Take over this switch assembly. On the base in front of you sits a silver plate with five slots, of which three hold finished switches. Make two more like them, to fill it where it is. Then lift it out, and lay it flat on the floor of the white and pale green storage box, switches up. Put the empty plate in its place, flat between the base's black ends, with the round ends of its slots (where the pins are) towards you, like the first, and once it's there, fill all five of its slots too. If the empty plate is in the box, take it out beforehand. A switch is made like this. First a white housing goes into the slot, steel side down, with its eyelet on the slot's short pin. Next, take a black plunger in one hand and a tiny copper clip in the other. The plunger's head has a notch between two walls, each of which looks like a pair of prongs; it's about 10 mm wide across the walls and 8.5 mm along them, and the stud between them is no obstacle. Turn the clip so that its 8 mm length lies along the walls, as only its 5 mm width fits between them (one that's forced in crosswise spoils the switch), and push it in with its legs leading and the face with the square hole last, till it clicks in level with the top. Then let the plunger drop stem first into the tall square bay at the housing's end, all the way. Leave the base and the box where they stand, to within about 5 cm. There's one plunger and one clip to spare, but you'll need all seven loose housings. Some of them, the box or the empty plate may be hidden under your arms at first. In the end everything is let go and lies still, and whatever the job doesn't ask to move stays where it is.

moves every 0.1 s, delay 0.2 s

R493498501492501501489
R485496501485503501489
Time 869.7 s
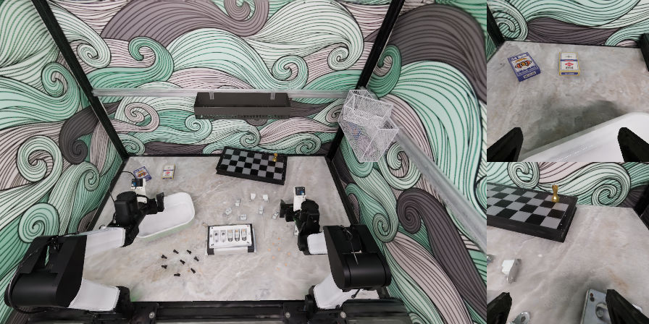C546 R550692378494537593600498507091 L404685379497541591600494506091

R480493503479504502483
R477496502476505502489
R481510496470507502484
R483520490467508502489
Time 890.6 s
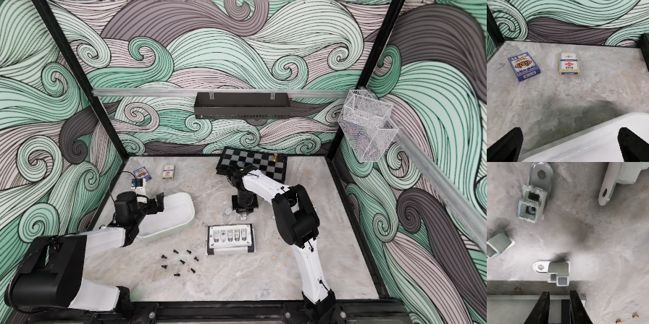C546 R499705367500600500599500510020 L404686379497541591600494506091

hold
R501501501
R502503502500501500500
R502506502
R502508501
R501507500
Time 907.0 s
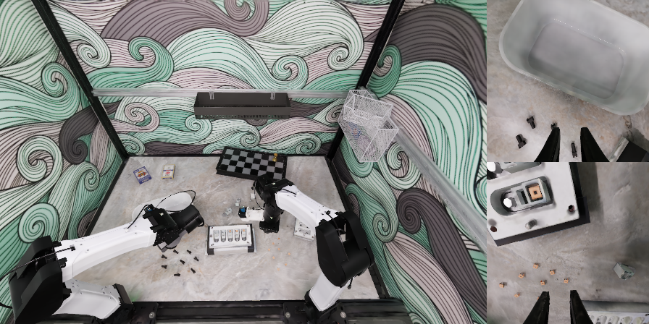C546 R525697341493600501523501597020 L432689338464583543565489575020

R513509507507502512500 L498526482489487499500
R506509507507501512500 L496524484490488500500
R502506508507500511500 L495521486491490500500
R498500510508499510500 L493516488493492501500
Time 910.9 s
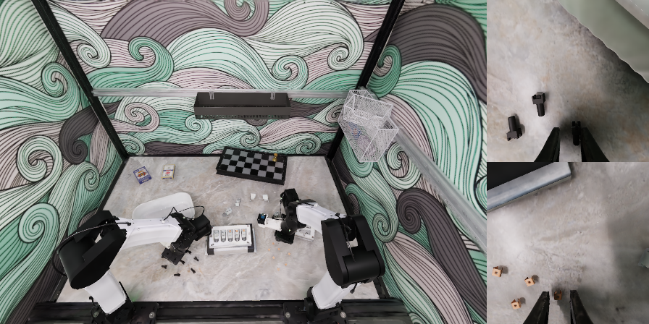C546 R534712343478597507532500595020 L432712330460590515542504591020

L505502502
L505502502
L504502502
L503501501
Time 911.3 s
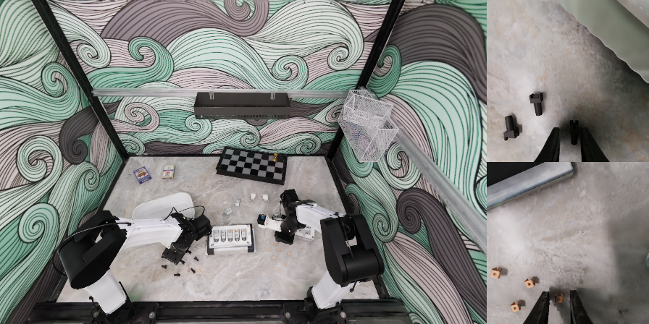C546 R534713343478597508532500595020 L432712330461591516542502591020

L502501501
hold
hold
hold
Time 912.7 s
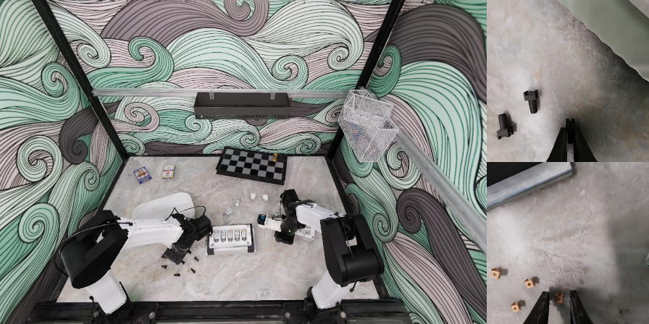C546 R534713343478597507533500595006 L433713331461591516542501591007

R500500500500500500495
R500500500500500500495
R500500500500500500495
R500496491496500501495 L500495500
R499492482491500501495 L500490500
R495478485489506504495 L503480502502506504494
R491464490487512506495 L507469505505512508494
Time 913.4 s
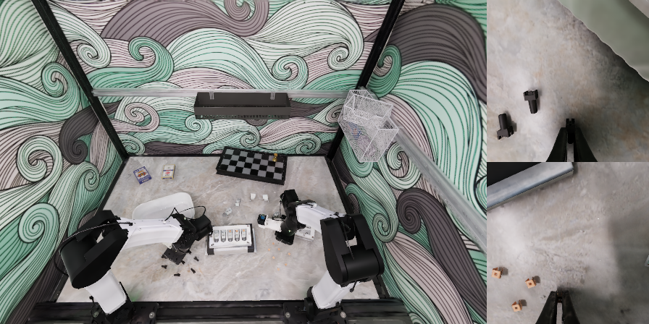C546 R534713342479597506533502594005 L433713330461591516542502591007

R484452503489517508495 L512462509508518512494
R481448508489521509495 L511458512509520515494
R477450506486522509495 L510459514510521517494
R476454504484523509495 L509460515510521518494
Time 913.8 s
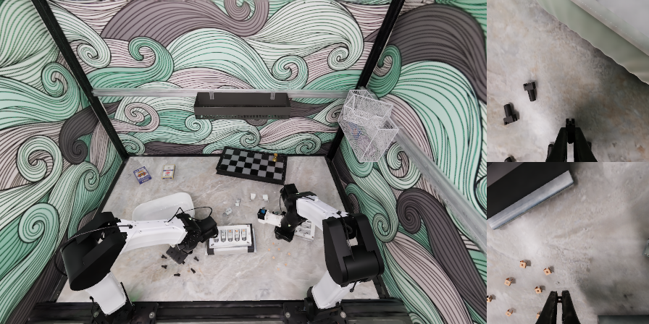C546 R531702343474597499545513588005 L438705332458587526554502584007

R473458504482522508495 L511464516509521519494
R470462504480522508495 L513467516509521520494
R477474500484516506495 L507476513507515516494
R476475501484516505495 L509477514507515516494
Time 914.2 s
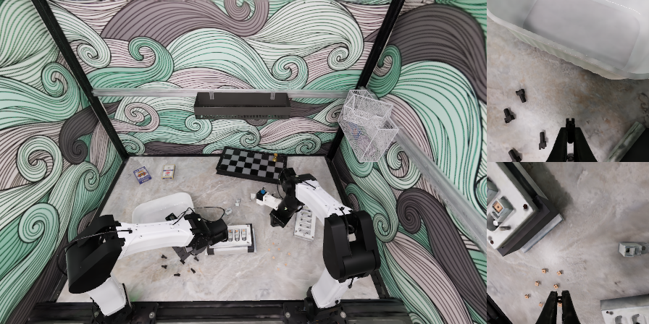C546 R524689348467594494562527574005 L445696335453578542570503572007

R474474502483517505495 L512476516508517517494
R466469510482519505495 L521474519509520518494
R463468511481520505495 L524474520510522519494
R462471509479521504495 L525475521511522519494
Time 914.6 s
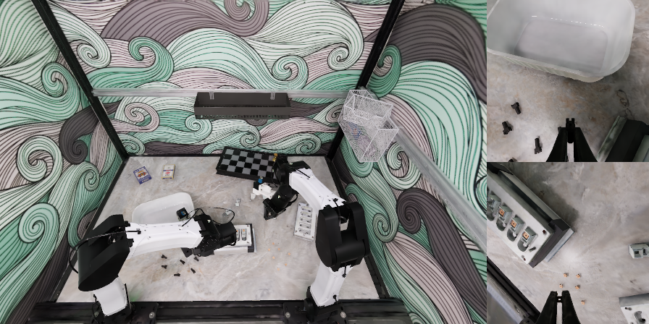C546 R517681351462592487571538559005 L450691339451569553579509560007

R462473508478521504495 L525476521511522520494
R461477508477521503495 L528477522511522519494
R460478508477521503495 L531477523512522518494
R460484510479520502495 L533478524512522517494
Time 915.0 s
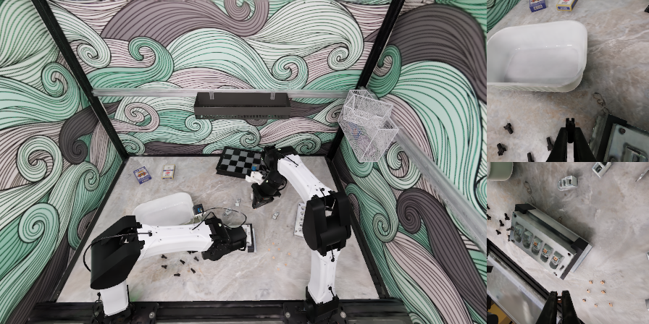C546 R505674358456588480580548537005 L458687343453557568588520543007

R459489512481519501495 L534479523512522516494
R470493507486514500495 L527482519510517512494
R471500499485514500495 L529483519511517512494
R472504491482514500495 L530484520511518513494
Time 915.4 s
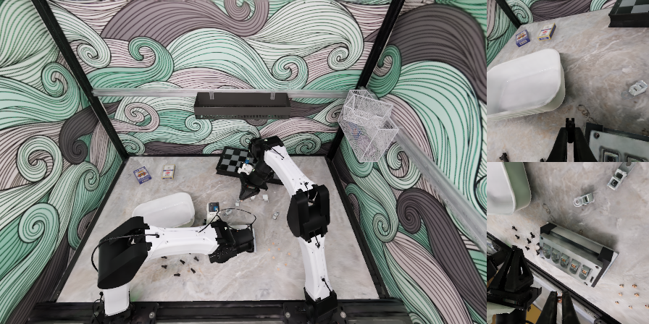C546 R492671364452584474584552512005 L467683349462545581591532525007

R477502492486511500495 L524487516510514511494
R483500495491507501495 L524486515510514511494
R491497498496503502495 L525484515510513509494
R495494499 L524484515510513509494
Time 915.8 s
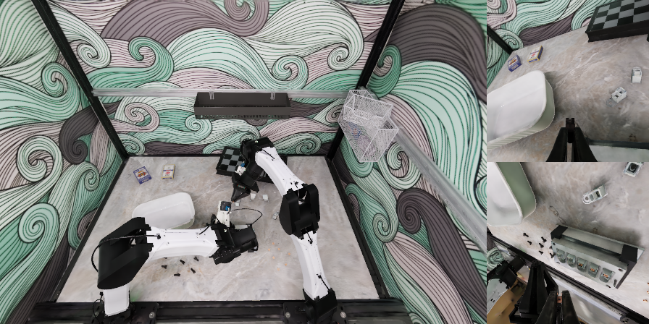C546 R487674362451581469586551497005 L473682352469538587590540514007

R496495500 L519482512509509505494
R496495500 L517480511509508503494
R497496500 L515478511509506502494
R498498499 L513478510508506502494
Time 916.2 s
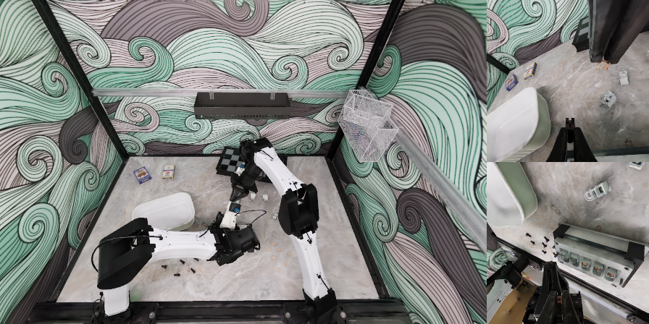C546 R486673362449580469585552496005 L478683355477533591587550504007

L512476510508505500494
L510476510508505500494
L509476510508505499494
L509475509508504498494
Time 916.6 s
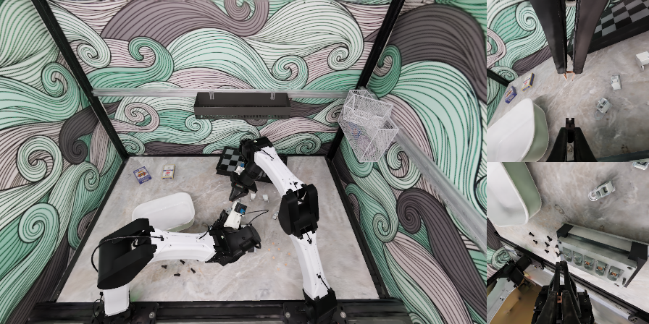C546 R486672362448580469585553495005 L482683356482530594583555499007

L507475508507502496494
L505475507506500494494
L502477506505499494494
L501479505505499494494
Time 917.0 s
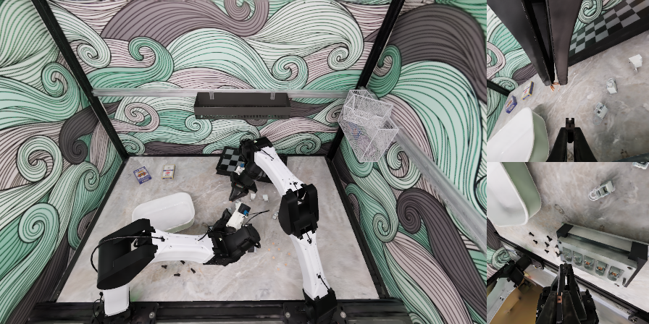C546 R486672362449580468585553495005 L484682357485527595581558496007

L501479505505499493494
L500479505505498493494
L499482504504498494494
L498488503503498497494
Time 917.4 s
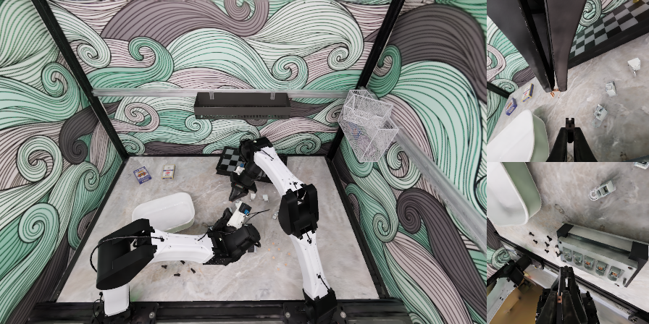C546 R486672362449580468585553496005 L485679358487526596582557496007

L499495502
L500498501
hold
hold
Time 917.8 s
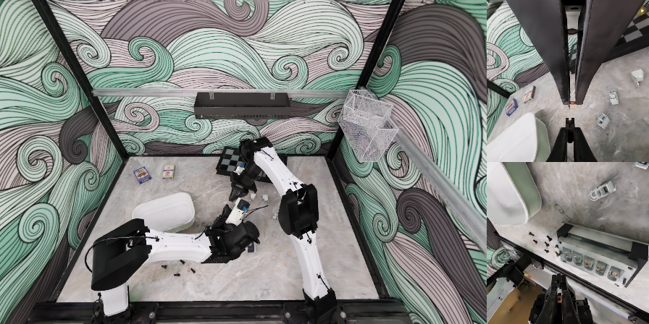C546 R486672362449580468585553496005 L484676358486523596584554499007

hold
R499501500
R498502501
R496503501
R496503501
R497501502
R498499503
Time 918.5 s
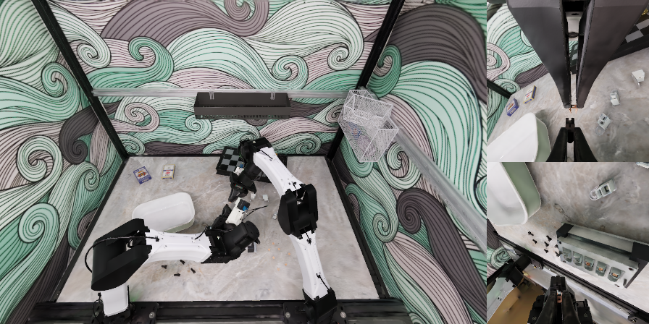C546 R485673362449580467585553496005 L484676358486523596584554500007

R499499503
R499499503
R499499503
R499499503
R499499503
R499499502
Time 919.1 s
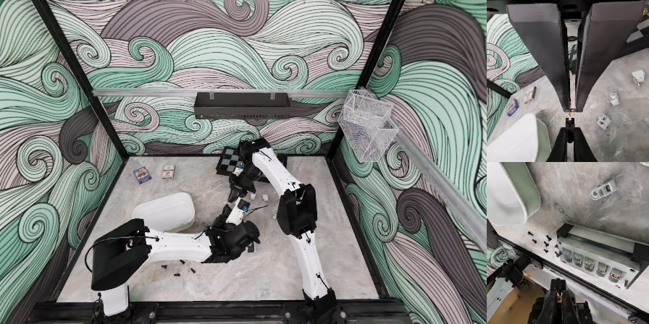C546 R485673362449580467585553496005 L484676358486523596584554500007

R500498502
R500499501
hold
hold
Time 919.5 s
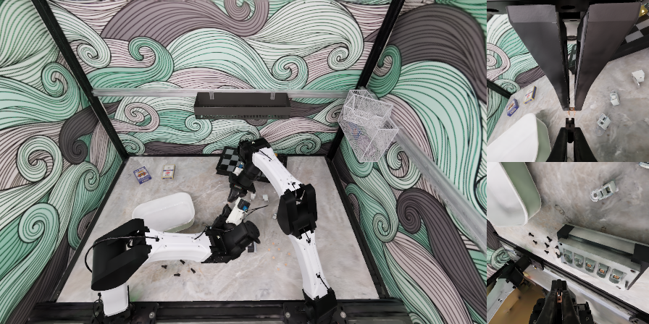C546 R484673362449580468585553496005 L484676358485523596584554499007

hold
R499501499
R498502497
R497503496
R498504495
R497501496
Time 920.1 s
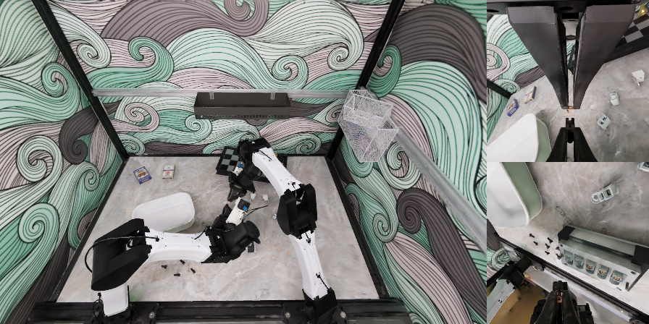C546 R484674362449580468585553495005 L484676358485524596583555499007

R498501496 L502499500
R499500497 L503498501501500497494
R499500497 L503498501502500497494
R499499498 L503497501502500497494
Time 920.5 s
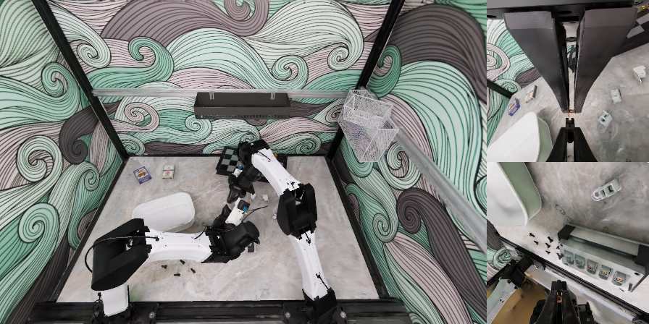C546 R483675361448579467584553494005 L484677358485525596582556498007

L502498500
R501499498 L501498500
R501499497 L501498500
R501499497
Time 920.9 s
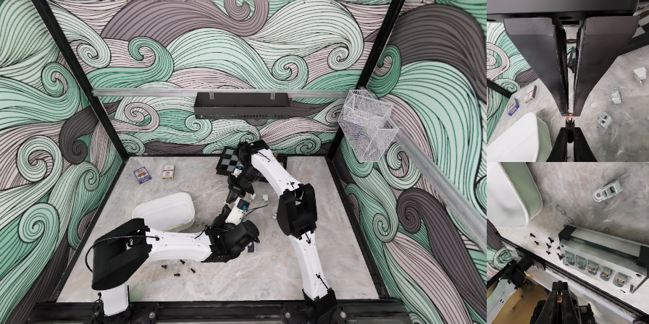C546 R483675362448579468584554494005 L484677359485524596584555499007

R500500497
R500501497
R499501497
R499501497
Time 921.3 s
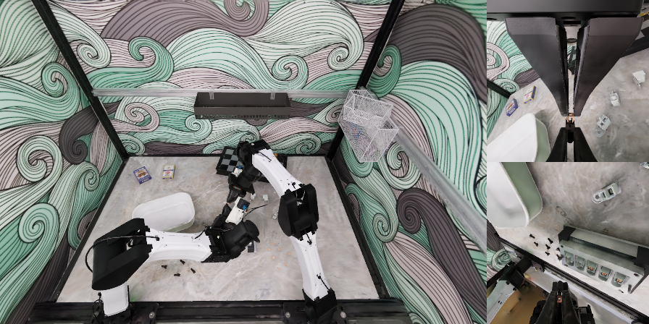C546 R483674362448580469584553496005 L484676359485523596584554500007

R500501497
R500501497
R500501497
R500501498
R499501499
R499501499
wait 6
R500502499
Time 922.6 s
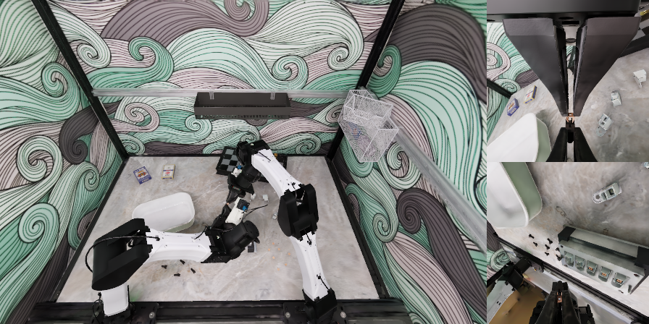C546 R483674362449580469585553496005 L484676359485523596584555500007

R500502499
R500502499
R500502499
R500502499
R500502500
R499504498
R498505497
R498505497
R498504498
R498502498 L501497501
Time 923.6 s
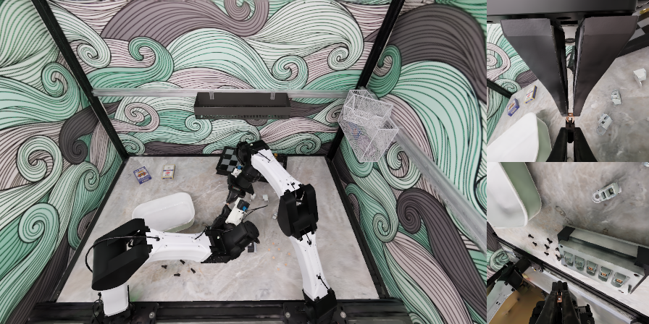C546 R483675361449580469585553496005 L484677359485524596583556499007

R498502498 L501497501
R498502498 L501497501
R498502497 L501497501
R498502497 L501497501
R498502498 L501497501
L499498501
R499500500 L500497501
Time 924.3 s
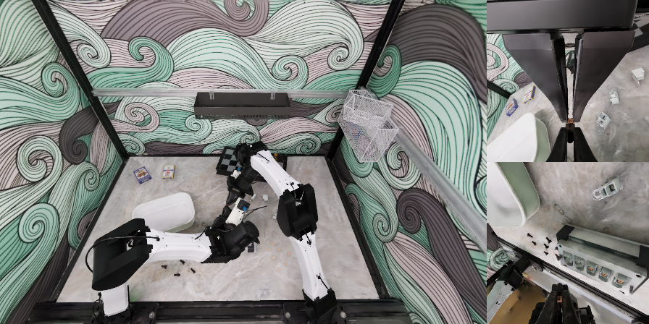C546 R483676360449580468585552495005 L484677359486524596584555499007

L500498500
R499500499 L500498500
R498502498 L500497500
R497503497 L500498501
R497505496 L500498500
R496506495 L500497501
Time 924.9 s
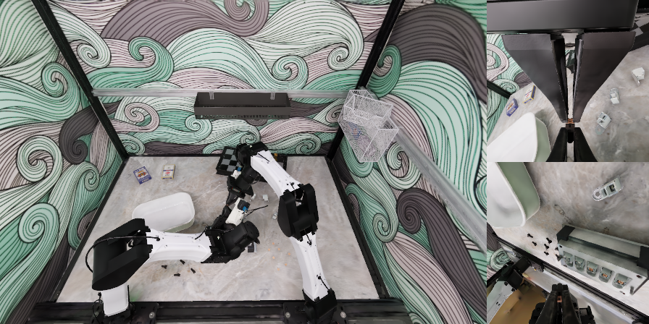C546 R483676360448580468585553495005 L484677359486524596583555499007

R496505495 L500497500
R496505495 L500497501
R497505495 L500497500
R497505495 L500497501
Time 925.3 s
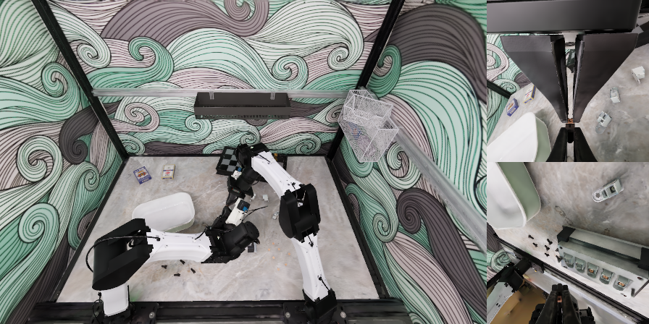C546 R483676360448580469584553495005 L484678359486524596583556499007

R497505495 L500497500
R497504495 L500497501
R497504495 L501497500
R497504495 L500497501
R497505495 L501497500
R497504495 L500497501
R497504495 L501497500
R497505495 L500497501
R497505495 L501497500
R499502495498499498495 L501497500
R502499495497499497495 L501498500
R503497500498499498495 L500498501
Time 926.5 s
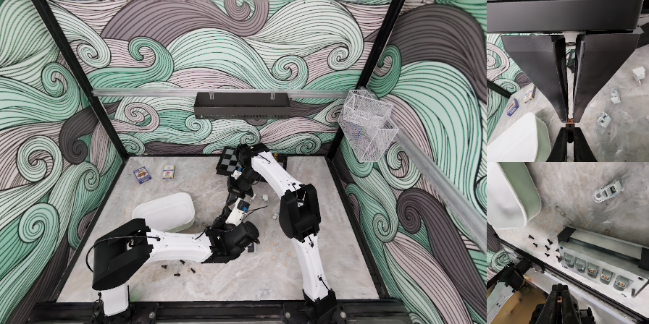C546 R483676360447580470584554495005 L484677359485524596583555499007

R503497503499499498495
R503501502 L501505498496502502494
R502503502 L501506498496503503494
R502503502 L501506498496502503494
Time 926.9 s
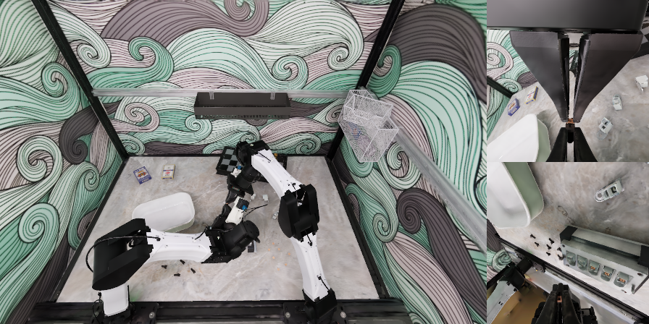C546 R483674361448580469585553495005 L484675359484520597585552503007

R502503502 L500506498496502503494
R502503502 L500505498496502503494
R502502502 L500505499497502502494
R502501502 L500504499
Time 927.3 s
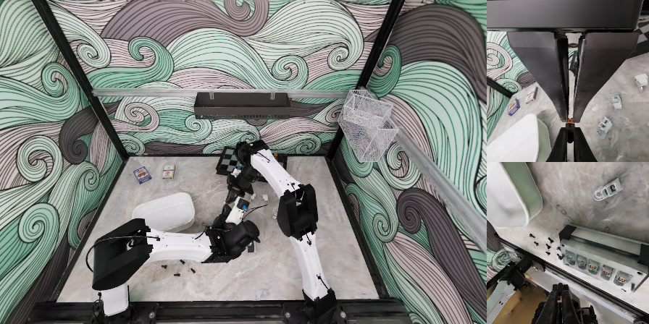C546 R483674361449580468585552494005 L484676359484522596584554501007

R502500503 L500503499
R501500503 L499503499
R501499503 L499502500
R501499503 L499502500
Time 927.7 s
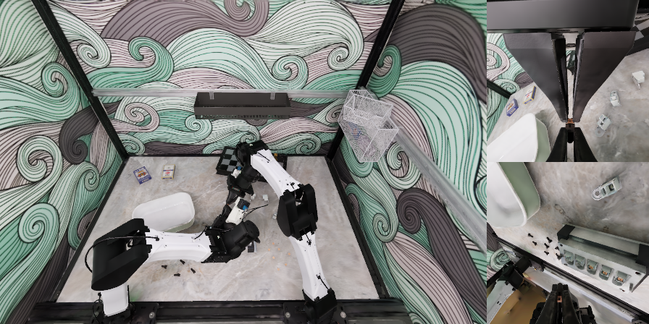C546 R483675361450580468585552495005 L484676359486523596584554499007

R500499503 L499502500
R500499503 L499502500
R500499503 L499502500
R500499502 L499502499
R500499502 L499502499
R500499502 L499502500
R500499502 L499501500
R500499502 L500500500
R500499502 L501500500500500501516
R500499502 L500500500500500500516
R500499502 L500500500500499501513
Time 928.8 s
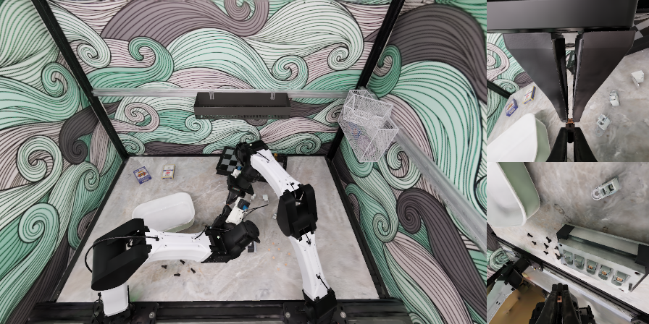C546 R483675361450580468585552496005 L484676359486523596584554499009

L498504499499499503500
L497508499498499505500
L495511499498499506500
L495510499498499505500
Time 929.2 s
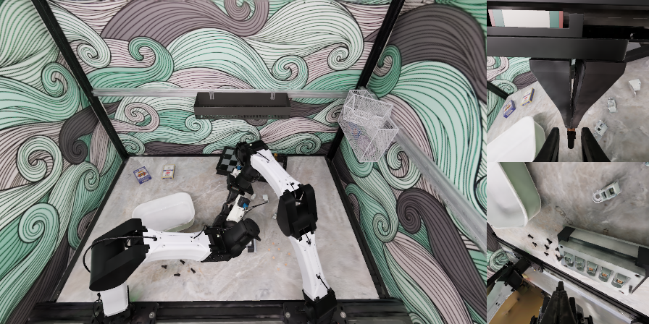C546 R483675361449580469585552496000 L485674359487522597586551500022

L497509499499500504500
R500500500 L500500500500500500500
L500500500
hold
